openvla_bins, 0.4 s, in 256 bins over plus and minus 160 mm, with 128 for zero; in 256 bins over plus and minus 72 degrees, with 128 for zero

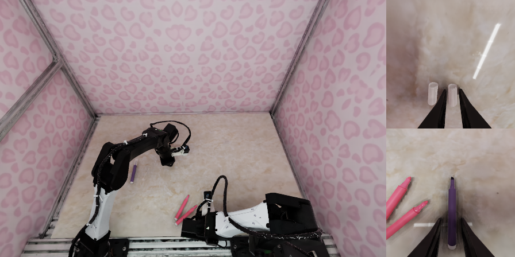R 62 373 813, 2 10 100, 100 -2 -2, 36. L -121 180 981, 13 62 77, 29 72 -63, 25. Camera 881, -1 -64 -77

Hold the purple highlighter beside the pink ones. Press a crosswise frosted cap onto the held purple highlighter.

130 132 128 126 128 127 100 126 135 130 126 127 129 68
